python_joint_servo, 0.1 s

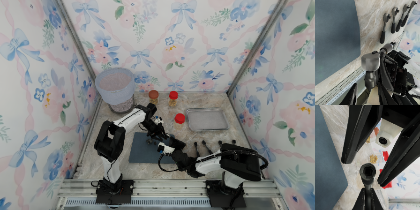R joints 71 97 27 48 54 -48, 246 -18 114, 94 25 -23, 30 -33 89, 10. L joints -28 106 79 -64 48 -21, 238 35 138, -37 -65 -66, 3 -72 70, 31. Camera -117 74 901, 63 0 -78, 0 -100 1
right.servo_j([1.231, 1.699, 0.471, 0.837, 0.942, -0.844])
right.gripper.move(0.010)
left.servo_j([-0.484, 1.854, 1.386, -1.109, 0.843, -0.366])
left.gripper.move(0.031)

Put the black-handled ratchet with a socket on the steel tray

right.servo_j([1.155, 1.524, 0.480, 0.446, 0.906, -0.466])
right.gripper.move(0.000)
left.servo_j([-0.431, 1.828, 1.443, -1.221, 0.757, -0.307])
